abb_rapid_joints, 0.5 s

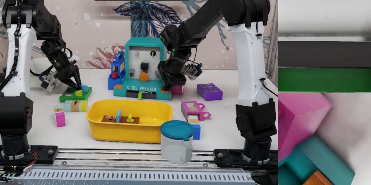R joints 29 106 67 -22 1 95, 385 -97 49, 43 22 -88, -81 -34 -48, 0. L joints 1 126 95 -62 32 -83, 406 226 41, -3 -53 -84, 100 -7 1, 8. Camera -704 -27 467, 93 2 -37, 3 -100 0
T_ROB_R: MoveAbsJ [28.9,105.8,67.3,-22.3,1.0,94.5], vmax, fine, tool0;
T_ROB_R: g_MoveTo 0.0;
T_ROB_L: MoveAbsJ [0.8,125.9,95.2,-62.3,32.2,-83.3], vmax, fine, tool0;
T_ROB_L: g_MoveTo 7.9;

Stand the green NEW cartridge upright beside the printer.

T_ROB_R: MoveAbsJ [28.9,106.7,67.3,-21.8,1.3,94.7], vmax, fine, tool0;
T_ROB_L: MoveAbsJ [1.6,124.8,95.3,-64.7,31.7,-81.9], vmax, fine, tool0;
T_ROB_L: g_MoveTo 24.6;
